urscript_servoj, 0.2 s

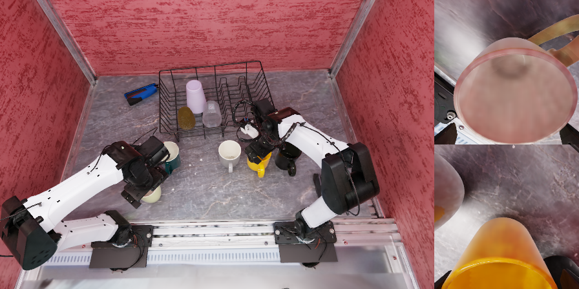R joints 24 89 62 -53 -3 -18, 271 -177 87, 14 11 -99, 66 -75 1, 94. L joints -40 65 50 -75 0 -90, 121 200 108, -1 1 -100, 76 -65 -1, 93. Camera -159 -29 889, 50 1 -87, -2 -100 -2
servoj([0.4168, 1.5471, 1.0760, -0.9290, -0.0603, -0.3058]) # right
rq_move(1) # right
servoj([-0.7030, 1.1411, 0.8648, -1.3012, 0.0019, -1.5779]) # left
rq_move(3) # left

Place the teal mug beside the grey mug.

servoj([0.3746, 1.4495, 1.2054, -1.2050, -0.0778, -0.3750]) # right
servoj([-0.5755, 1.1501, 0.8026, -1.1999, 0.0021, -1.4279]) # left
rq_move(0) # left
